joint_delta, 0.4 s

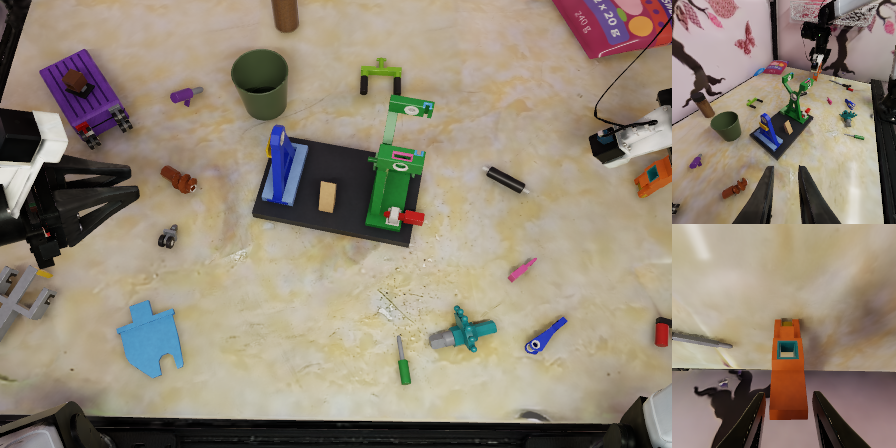R joints -11 113 90 -63 20 -104, 372 -432 93, 1 -36 -93, 100 5 0, 44. L joints 21 66 52 -56 72 69, 251 230 235, 44 -84 -30, -89 -46 0, 22. Camera -2 12 712, 41 1 -91, 1 -100 -1

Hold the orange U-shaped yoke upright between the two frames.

R497500483515495498501 L500500500500500500501
